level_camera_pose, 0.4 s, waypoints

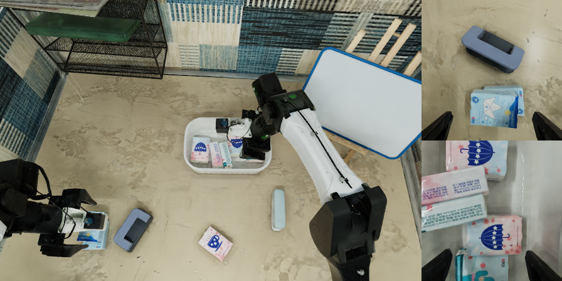R 88 702 327, -36 93 9, 4 -8 100, 88. L -300 665 93, 37 93 4, -6 6 -100, 91. Camera 762, -1 91 42, 100 1 0
R522675332464593509504492600088 L425666273537593504494506400091

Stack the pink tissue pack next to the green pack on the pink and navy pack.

R520681332464593508505493600087 L425666273537593504494506400092
